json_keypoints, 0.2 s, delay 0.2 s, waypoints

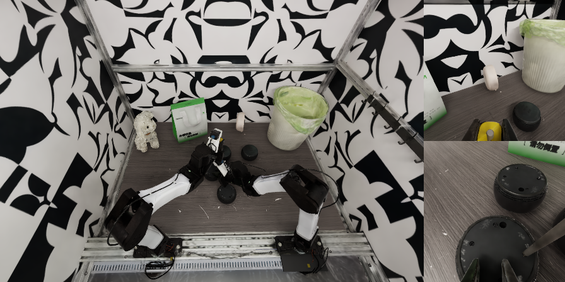R 335 49 57, 54 67 -51, 78 -63 0, 22. L 380 35 267, 87 -49 -12, -49 -87 -2, 22. Camera -129 98 898, 63 -3 -78, -2 -100 2
{"right": {"points": [270.2, -31.5, 118.2, 318.5, 61.8, 56.7, 351.1, 35.7, 56.8]}, "left": {"points": [276.0, 93.5, 281.1, 369.4, 16.6, 266.7, 390.3, 53.4, 267.4]}}

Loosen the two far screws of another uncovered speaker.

{"right": {"points": [264.4, -35.9, 111.0, 307.7, 56.4, 44.2, 341.4, 30.6, 43.9]}, "left": {"points": [259.9, 71.9, 259.6, 373.3, 36.5, 239.5, 377.8, 56.0, 240.5]}}
